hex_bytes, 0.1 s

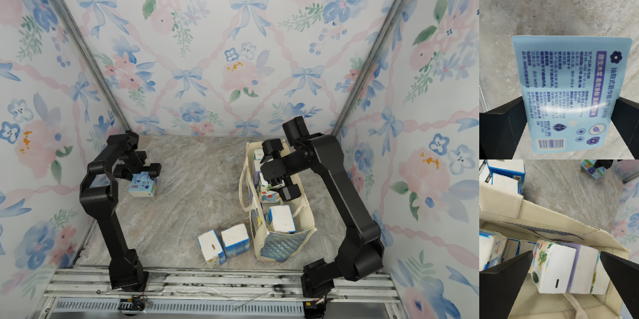R 97 555 390, -46 85 27, -32 -44 84, 86. L -427 793 528, 1 100 -2, 100 -1 4, 80. Camera 867, 1 77 63, 100 -1 0

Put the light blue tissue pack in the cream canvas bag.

8357FB7D07B27F17520007F88457EB7F58027FF8B2
